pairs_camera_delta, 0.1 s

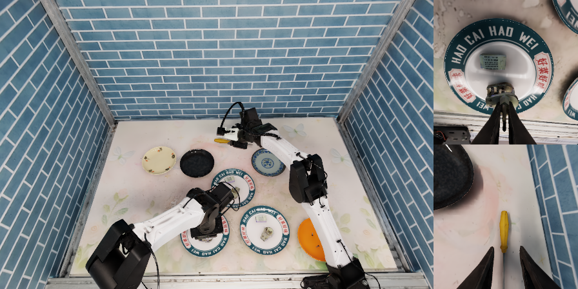R 62 -26 1090, -50 10 86, 11 -98 17, 38. L -32 306 829, 2 61 80, 99 -13 8, 12. Camera 899, -1 -62 -79

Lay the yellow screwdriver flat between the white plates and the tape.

R: position x=+0 y=-3 z=-2 rotation rx=+0.5 ry=-0.1 rz=+0.2 grip=-1 | L: position x=-2 y=+2 z=+1 rotation rx=-0.2 ry=+0.1 rz=+0.4 grip=-12
